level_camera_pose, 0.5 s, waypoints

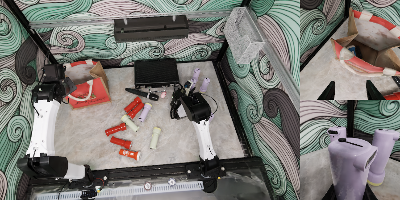R 249 928 630, 65 4 76, 76 -2 -65, 35. L -419 677 462, -33 75 58, 78 -13 61, 46. Camera 979, -2 87 50, 100 2 0
R562732408565504576576498435035 L395669366467575558578487561046

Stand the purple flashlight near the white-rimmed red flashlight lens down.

R562732408565504576576499435060
